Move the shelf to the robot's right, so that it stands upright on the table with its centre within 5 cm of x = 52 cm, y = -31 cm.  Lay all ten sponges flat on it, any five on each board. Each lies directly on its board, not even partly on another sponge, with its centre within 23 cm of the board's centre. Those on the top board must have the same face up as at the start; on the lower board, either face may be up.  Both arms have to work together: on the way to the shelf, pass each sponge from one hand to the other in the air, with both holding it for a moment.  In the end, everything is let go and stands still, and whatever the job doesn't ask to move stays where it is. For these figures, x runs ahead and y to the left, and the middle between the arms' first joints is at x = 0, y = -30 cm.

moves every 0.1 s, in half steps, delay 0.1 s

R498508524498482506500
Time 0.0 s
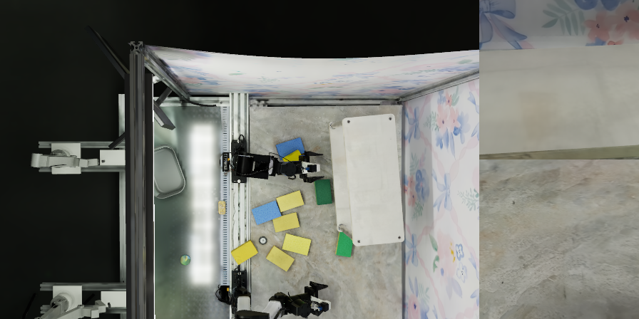C591 R594983089589546502502499400093 L588975235599514507506505400093

R494518548496464510500
R500518572494442512500
R508510588494426512500
R518500594494416510500
R518496594494412510500
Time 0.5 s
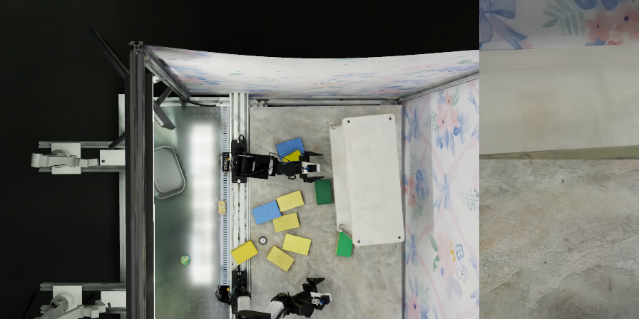C591 R594986100581552526532498405093 L588975235599514507506505400093

R514498592492410512493
R508502590492410514493
R504502586494412516500
R498504582494412518500
R494502582496414518500
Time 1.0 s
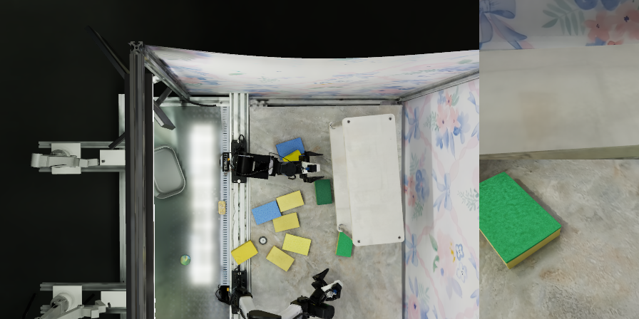C591 R601983112560557556571495429086 L588975235599514507506505400093

R490500582496414520500
R498500582496420516500
R508500580496426512500
R516516566496446506500
R520530554496462502500
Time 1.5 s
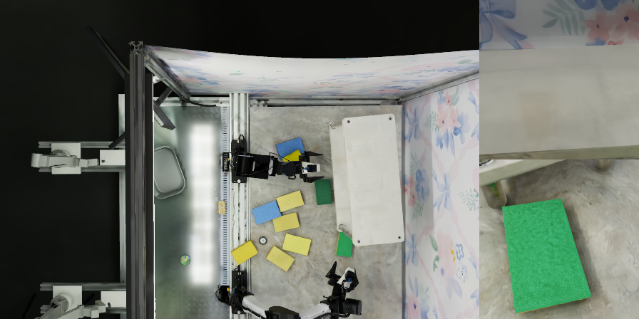C591 R612981123530563571594491468086 L588975235599514507506505400093

R504536538498478504500
R500530528502490506500
R494516516504496506500
R494504512504496506500
R494504510504496504500
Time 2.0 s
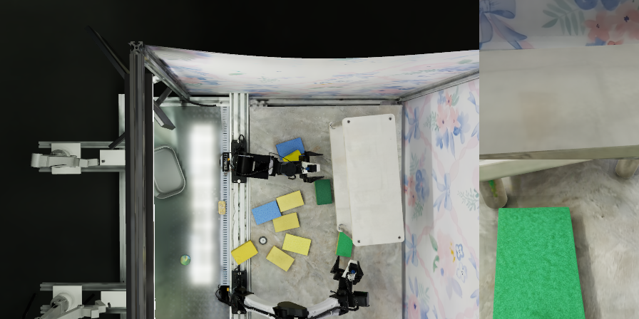C591 R615986128524565572597489478086 L588975235599514507506505400093

R492504510504496506500
R492504510504498506500
R492504510504498506500
R492502510504498506500
R494500508504498504500
R494498506504498504500
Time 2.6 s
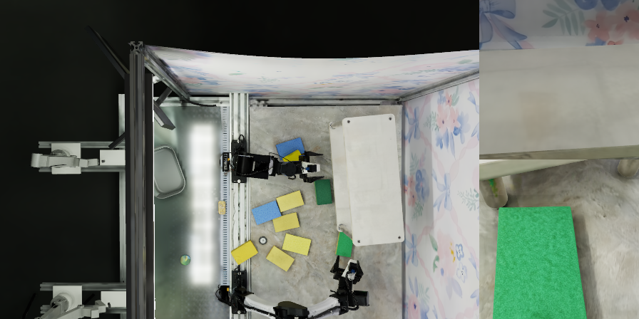C591 R615987128523565572597490479086 L588975235599514507506505400093

R496496504
R498496502
hold
hold
hold
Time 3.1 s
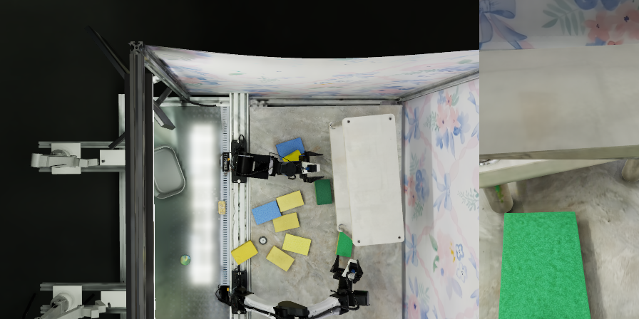C591 R614986129521564574597491479086 L588975235599514507506505400093

hold
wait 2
R500506506 L500502492516508504500
R500512512500498502500 L498506484530518508500
R500526526500494504500 L500484476552528504500
R502538540498490504500 L504456474566534496500
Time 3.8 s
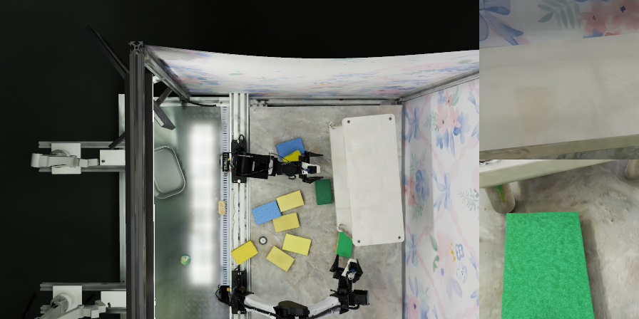C591 R614987130520564574598493480086 L587976234598517504502512401093

R500546540498490506500 L508426476578538486500
R498546532498492506500 L512412476584542482500
R498544516498496506500 L510408476586542480500
R500542504498498506500 L508410474586542478500
R502530498 L506414474586542478500
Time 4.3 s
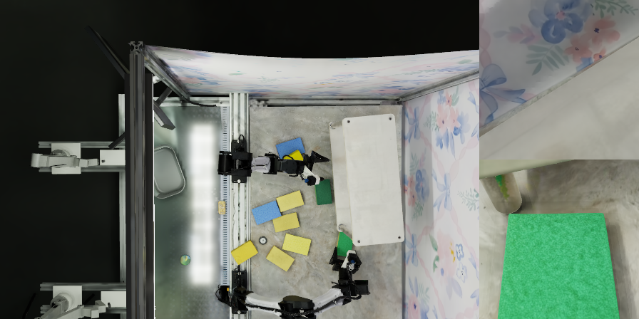C591 R614997136513566574599498485086 L589959231599508488486555417093

R504522498 L506414474584542478500
R504514498 L504410476584540478500
R504510498 L502406476584540476500
R504504498500500498460 L498406480582538476500
R502502498500500498460 L498410482580538478500
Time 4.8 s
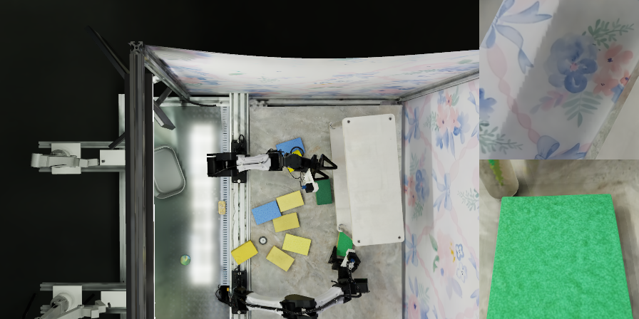C591 R614999136511566574599500485076 L592939228595502469484589458093

R500502498498500500460 L498410488574532478500
R498500498498500500460 L500408492566526478500
R490496492498498502460 L502418502546512480500
R484494486498496504460 L504428512528502482500
R476476470498494504490 L502460512514498490500
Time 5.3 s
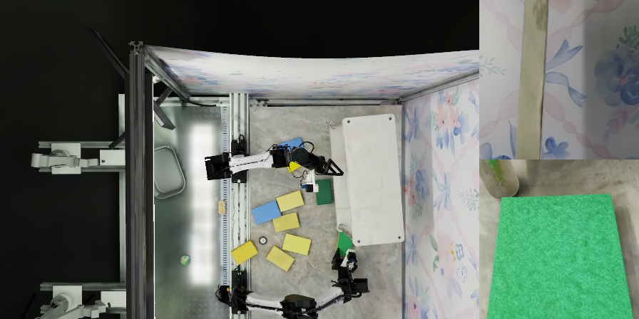C591 R613999136510566574599501486055 L593917228590500457499600499093

R472460456500494504490 L502480510506498496500
R466438446500492502490 L500492504
R462414438500492498490 L500492504
R442398462500486490490 L500490504
R422390488500478484490 L500490504
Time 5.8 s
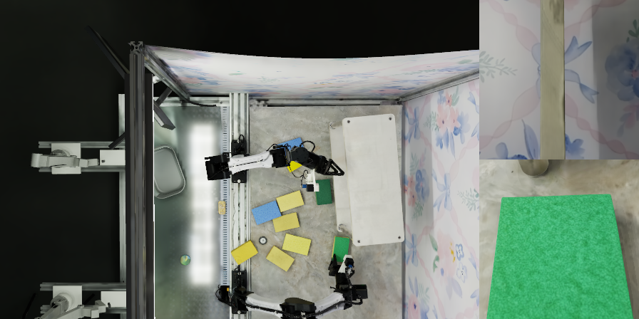C591 R607995128504567574599506489055 L594916228591500458500600501093

R386404522502470486490 L500490504
R364424542502466490490 L500492502
R346440556502462496490 L500496500
R344444558502462498490
R348442556502464496490
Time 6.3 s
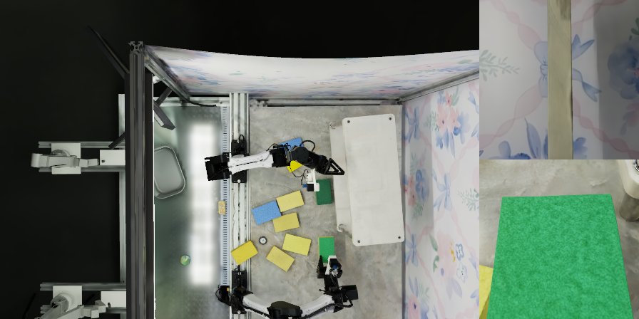C591 R587983134494566575600501506055 L594914229591500458501600502093

R348440552502468498490
R360444548502470496490
R374450542502472496490
R408464528502480496490
R432476516502486498490
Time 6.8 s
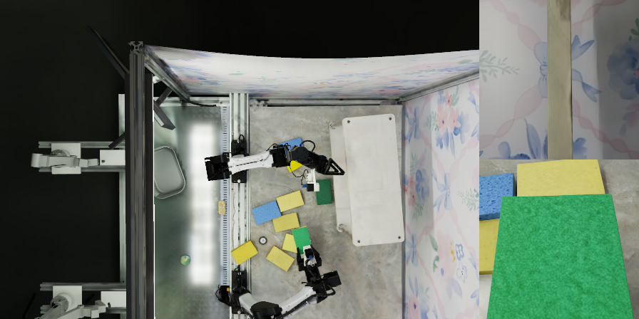C591 R559972145479566572596498529055 L594914229591500458501600502093

R460486504502492498490
R474492498
R482492496
R482492494
R482492494
R482492494
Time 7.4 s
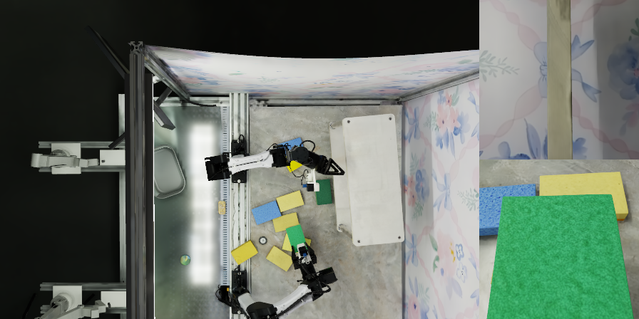C591 R556972146478566572595498532055 L594914229591500458501600502093

R486490496
R492492498
R496498498
hold
hold
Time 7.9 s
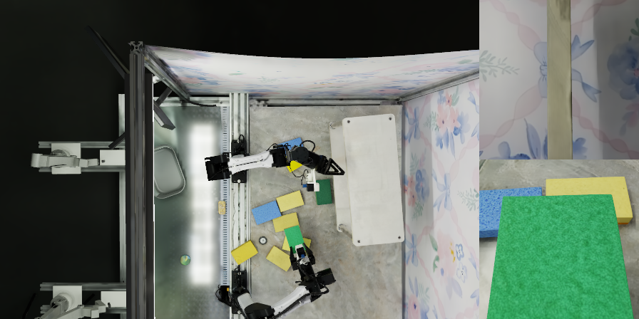C591 R555970146478566572595497532055 L594914229591500458501600502093

hold
hold
hold
L516492502500494496467
L530484506500488492467
L556482492500488492483
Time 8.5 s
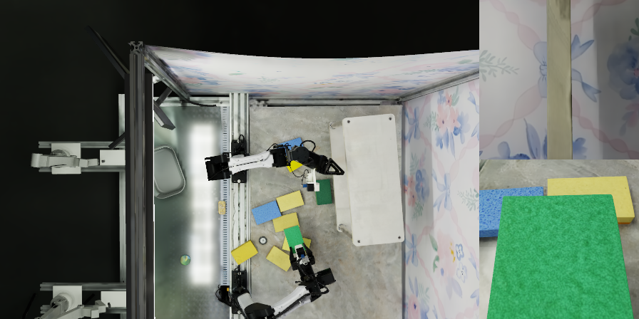C591 R554971146477566572594497533055 L595914229591500459500600502069

L574480478500490490500
L578484468500496492500
L572490468500498496500
L548492474500500496500
L530490474500504496500
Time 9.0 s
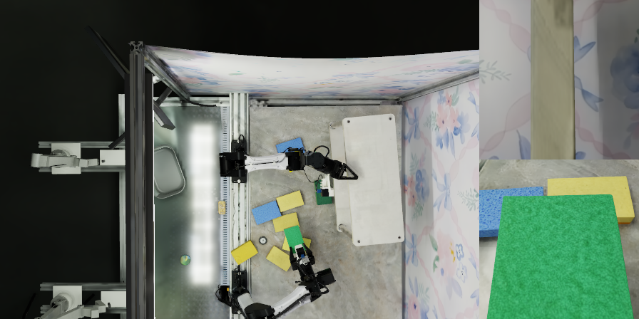C591 R554971146477566572594497533055 L609915224591501459499600501061

L514490484500502496479
L506488490500500494479
L502490494500500494489
L500492494
L500492496
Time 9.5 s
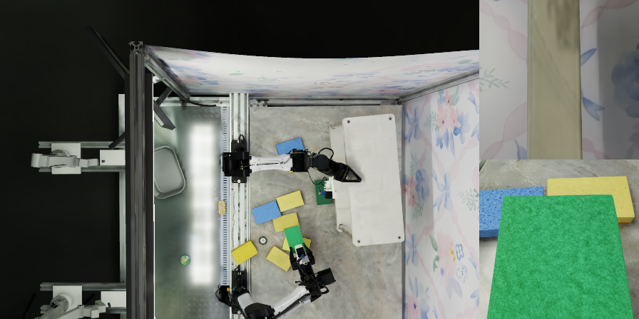C591 R554971146477566572594497533055 L611915221591501457499600501040

L500492496
L502494496500500496460
L502498498500498498460
L500494500500498498483
L500492500498498498485
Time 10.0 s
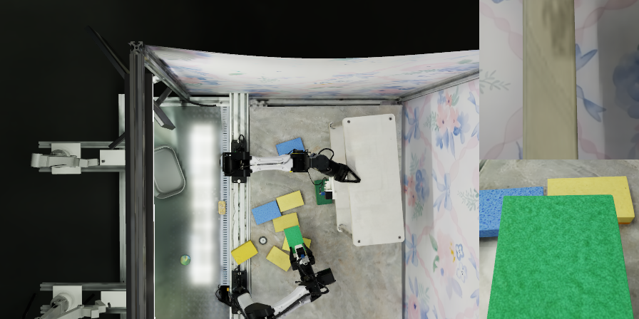C591 R554971146477566572594497533055 L612915221590501457500600503016

L500492500498498498485
L500492500498498498485
L500492500
L500492500
L498492502
L498492502
L498492502
L498492502
L498494502
L498494502
L500494502
L498494502
L500494500
L500494500
L500494500
L502492500
L502488500498496498490
L506488492498494498490
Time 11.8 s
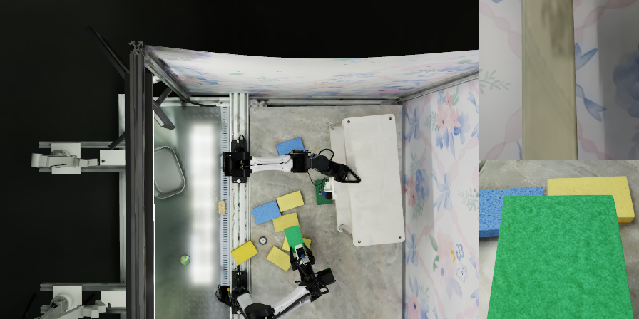C591 R554971146477566572594497533054 L612915221591501458500600503016

L508486484498494498490
L512486468498494498490
L512486456
L514486434498502498490
L516486418498508498490
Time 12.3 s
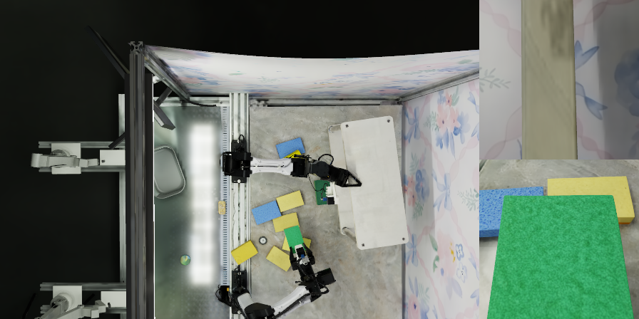C591 R554971146477566572594497533054 L613915217593501463500600503016

L514486402498514498490
L510486386498520498490
L506486374498526498490
L502486362500530500490
L498486352500536500490
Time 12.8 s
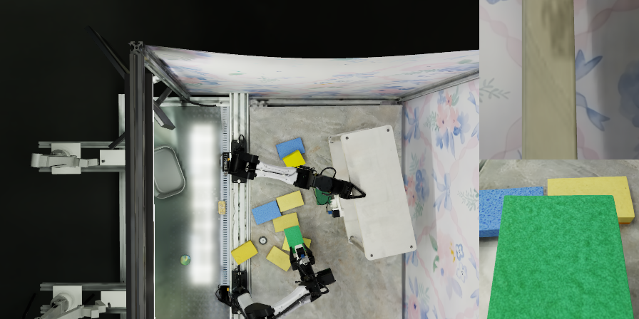C591 R554971146477566572594497533054 L617915205595500469501600502016

L494488346500540500490
L490488342500542500490
L486488338500546500490
L484488334502548500490
L480488332502550500490
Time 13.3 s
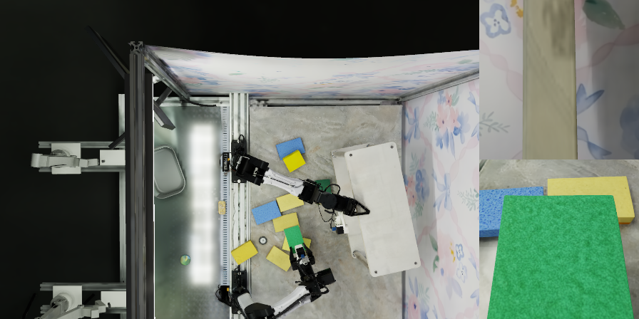C591 R554971146477566572594497533054 L621915189595500468501600502016

L476486336502552500490
L470486342502554498490
L466490354502554498490
L462494364502552498490
L462496378502550500490
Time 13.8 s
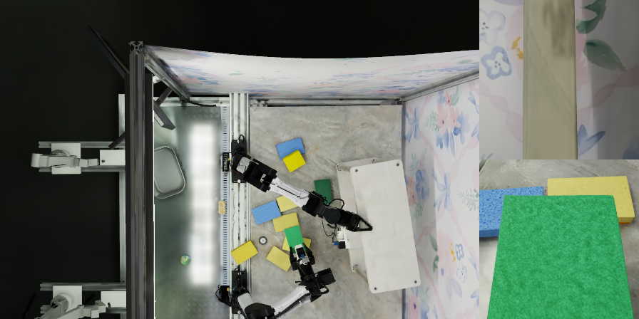C591 R554971146477566572594497533054 L624915173593500462501600502016

L460496388502550500490
L460496398502548500490
L460496404502548500490
L460496406502548500490
L460496406502548500490
L460496406502548500490
L460496406502548500490
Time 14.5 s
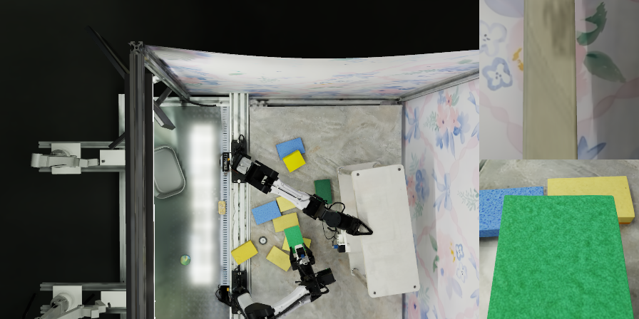C591 R554971146477566572594497533054 L624915171592500461501600502016

L458496410502546500490
L458496418502544500490
L460496428502544500490
L462496434502542500490
L466496440502540500490
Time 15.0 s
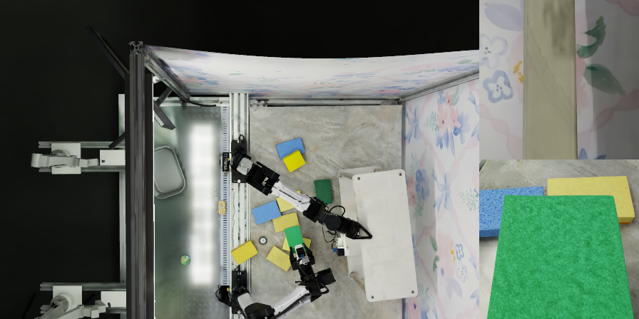C591 R554971146477566572594497533054 L623915166591500458501600502016

L468496444502538500490
L470496450502536500490
L472498454502534500490
L474498460502530500490
L476498466500526498490
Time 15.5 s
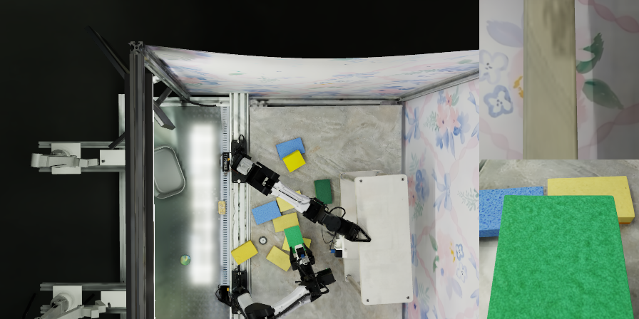C591 R554971146477566572594497533054 L622915163588500453501600502016

L480498472500522498490
L484498480500516498490
L488498486500512498490
L490498492500508498490
L494496496500506498490
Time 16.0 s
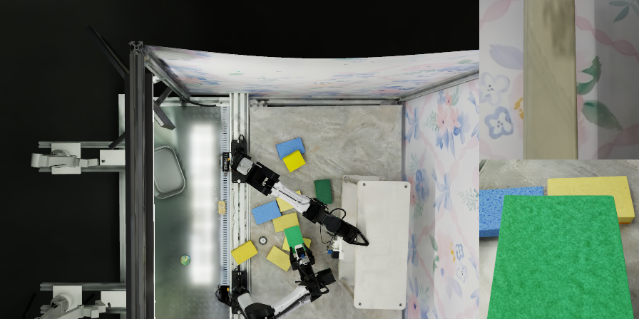C591 R554971146477566572594497533055 L620915159584500445501600502016

L496498498
L496498500
L496498500
L496498498
L496498498
L496498500
L496498498
L496498498
L496498498
L496498498
L496498498500504500540
L496498498500504500540
L502502508502496500534
